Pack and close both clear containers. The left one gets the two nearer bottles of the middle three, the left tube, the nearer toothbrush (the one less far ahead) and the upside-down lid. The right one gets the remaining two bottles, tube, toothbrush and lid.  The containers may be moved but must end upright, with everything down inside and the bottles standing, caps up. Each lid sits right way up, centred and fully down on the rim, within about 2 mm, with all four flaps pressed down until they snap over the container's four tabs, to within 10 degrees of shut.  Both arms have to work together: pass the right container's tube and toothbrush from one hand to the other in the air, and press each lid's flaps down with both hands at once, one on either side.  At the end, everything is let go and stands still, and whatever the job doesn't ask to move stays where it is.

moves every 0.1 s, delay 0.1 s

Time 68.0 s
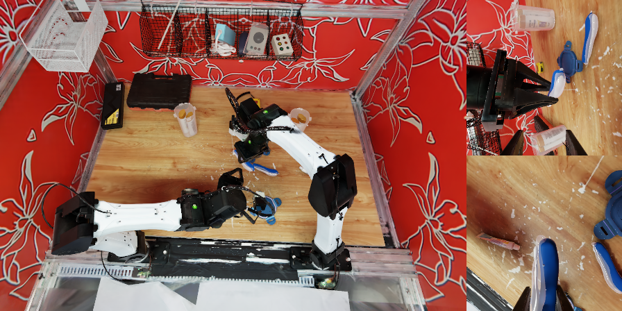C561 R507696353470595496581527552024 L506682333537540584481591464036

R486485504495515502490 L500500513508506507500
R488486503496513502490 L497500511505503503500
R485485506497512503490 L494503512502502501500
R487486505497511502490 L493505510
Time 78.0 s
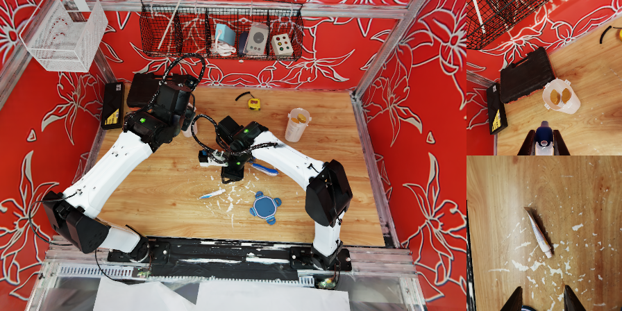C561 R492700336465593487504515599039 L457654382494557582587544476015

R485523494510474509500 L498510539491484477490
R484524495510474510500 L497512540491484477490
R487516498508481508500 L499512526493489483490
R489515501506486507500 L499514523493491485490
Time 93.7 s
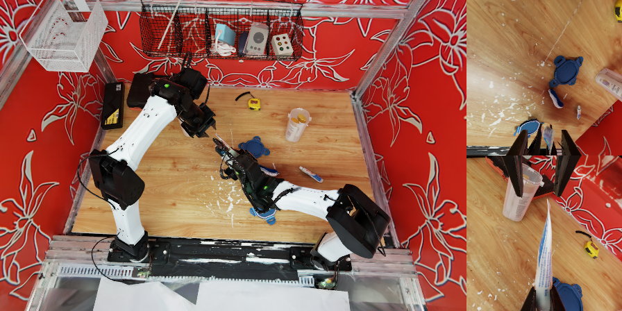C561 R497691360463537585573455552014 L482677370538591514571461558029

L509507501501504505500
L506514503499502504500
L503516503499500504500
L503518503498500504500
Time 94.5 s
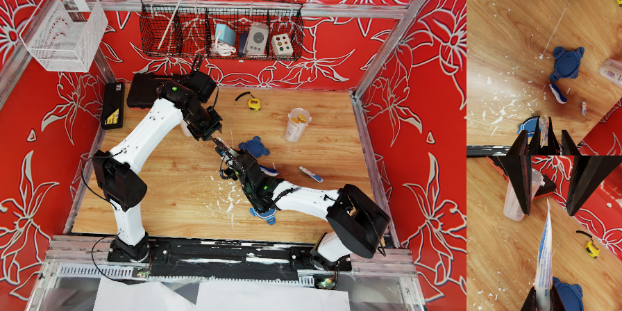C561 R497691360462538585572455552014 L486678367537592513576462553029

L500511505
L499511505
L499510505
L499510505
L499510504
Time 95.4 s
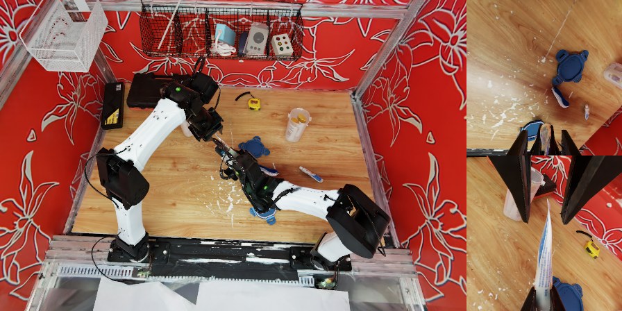C561 R497691360462538585572455552014 L486681368534593513576464554029

hold
hold
L500499500501500500470
L500499500500500500470
L500499500500500499489
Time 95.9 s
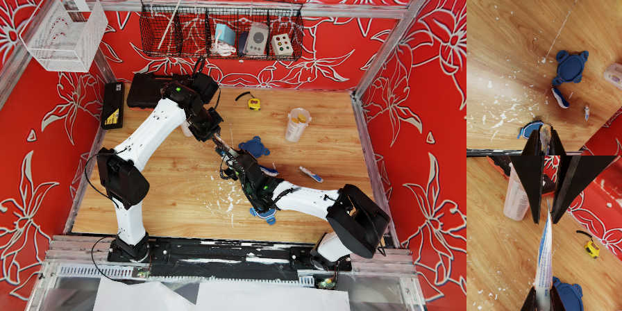C561 R497691360462538585572455552014 L486681368534593513576464554007

hold
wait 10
R500499500500500500522
R500499500500500500522
R500499500500500500518 L499498499
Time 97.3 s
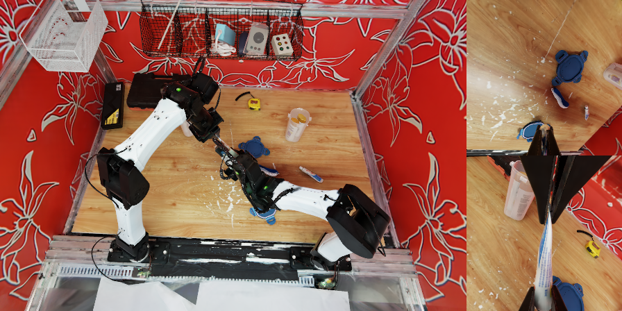C561 R497691360462538584572455553025 L487681368535593513576464554004

L500497499
L500497500
L500497500
R503496494 L495493503
R506494488 L491488506
R510493483499502501500 L485482512506505503497
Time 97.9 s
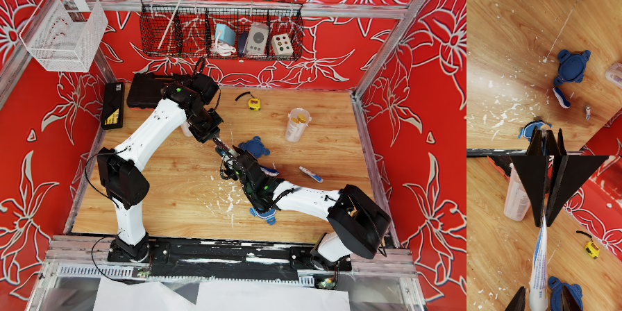C561 R497690359462537585572455552034 L486681368534593512576465555004

R514499481497504501500 L480478518512511505497
R527510488493510502540 L477483519514515508497
R538517496490514502540 L475488519515517511497
R547520505489517503540 L477489519515517511497
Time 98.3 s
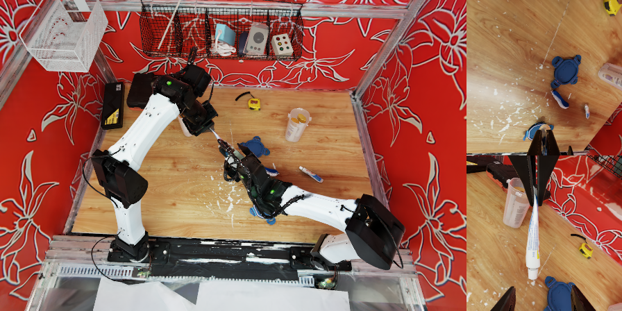C561 R500683355463534586576458549062 L481675371534592518581462545004

R552519510489517504521 L479488519515516510497
R552520512489517504512 L481487518515515509497
R550520511489516504500 L480486519515514508497
R546521511488515505500 L479483520516514508497
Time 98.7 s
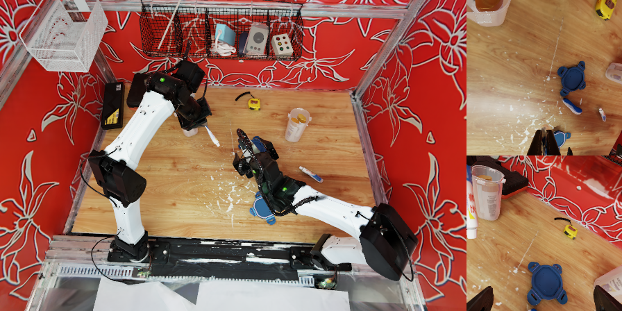C561 R515683359475537590587467538093 L476673375529593523589465529004

R543522510488514505500 L480480521516513507497
R542523511488514506500 L479477523518514507497
R540522511487514506500 L478475525519515507497
R533520509489512506500 L480476524518513507497
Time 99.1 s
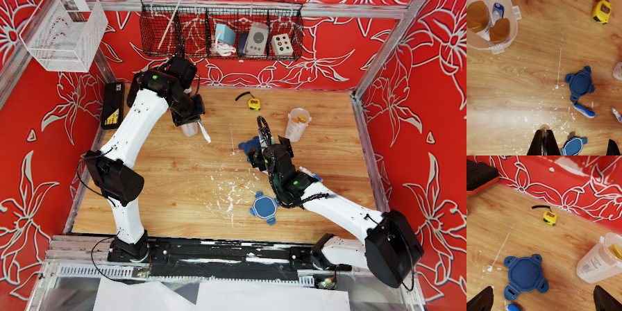C561 R529684364488542590594475524093 L470671379526592529594469514004

R531517512489512507500 L481477525519513507497
R530513516490512508500 L482477525519514507497
R529511518491512508500 L483479524518513507497
R528516520490512508500 L483482523518513507497
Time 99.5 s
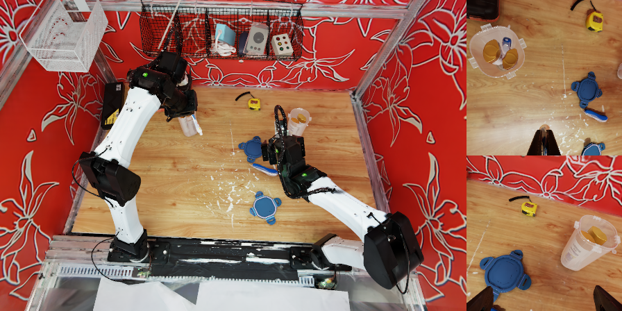C561 R541685369499547589598484510093 L465668385526590536596473499004

R528522521489512508500 L484485523517513507497
R529523522489512508500 L485487522517513507497
R528523523489512508500 L485488523518513508497
R524523522490511508500 L486489523518513507497
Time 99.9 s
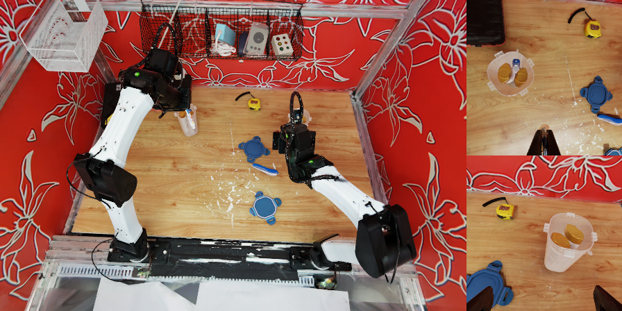C561 R552686377508551585600492496093 L460666389525586543597479486003

R519523520490510507500 L488489522517513507497
R512522511492506506500 L492487519515510505497
R507523509492504505500 L492487520515510505497
R504523508493503504500 L492488519515510505497
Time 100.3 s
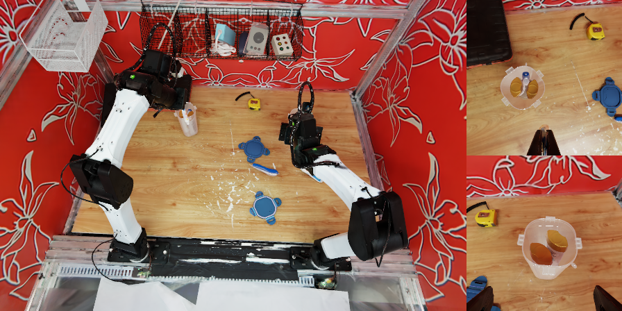C561 R559688383514555582599497485093 L457666393525584549596486474003

R503524511493504503500 L491489519515510505497
R503524509494503503500 L492489518514510504497
R502521506494502502500 L496487516513508502497
R503519505495502502500 L497487515512507501497
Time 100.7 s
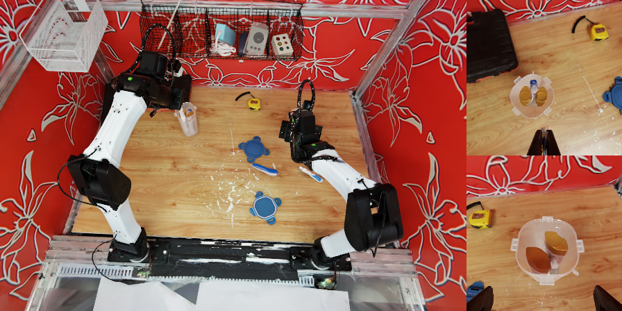C561 R560691386515558580598499482093 L454667396525581553594493466003

R501517506496501502500 L497487514512507501497
R501519507496500501500 L496487515512507502497
R501520508496500501500 L495487515512507502497
R500518507497500501500 L496487514511506501497
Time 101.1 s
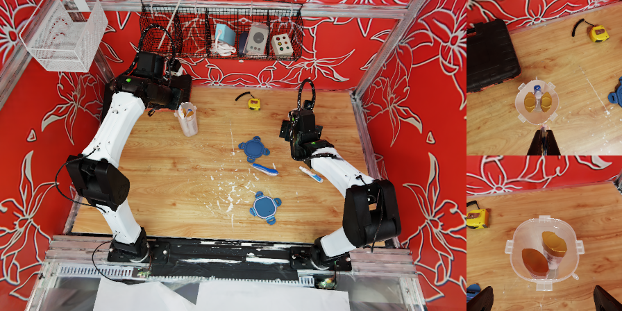C561 R561693388515559579598500481093 L453667398526579556592497461003

R499514506 L498488511509505500497
R499511504 L500487509508504500497
R499511503 L501487508507503499497
R499512503 L501487508507502499497
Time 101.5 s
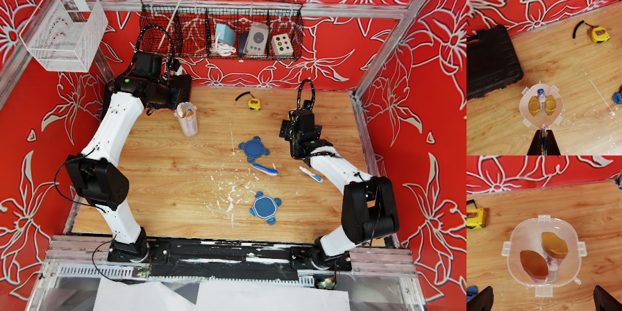C561 R561694389516559579598500481093 L452667399527578557591499459003

R499512503 L501487507507502499497
R500511502 L500489506506501499497
R500506501 L499492504504501499497
L499496503
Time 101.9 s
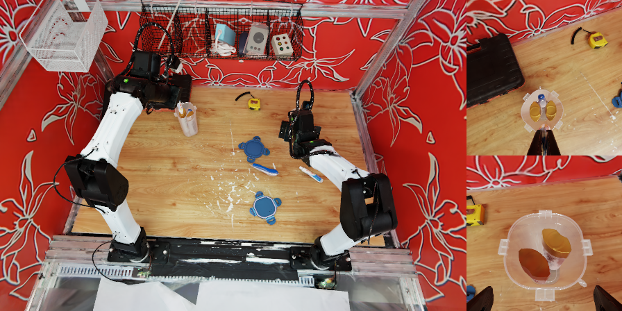C561 R561697389515561578598500481093 L453665400528575560590500457003

hold
L501502500
L501502500
L501502500
L500502500
L500502500
L500502500
L501502500
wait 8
L499504502500496500497
L498506505501493500497
L497506505501492500497
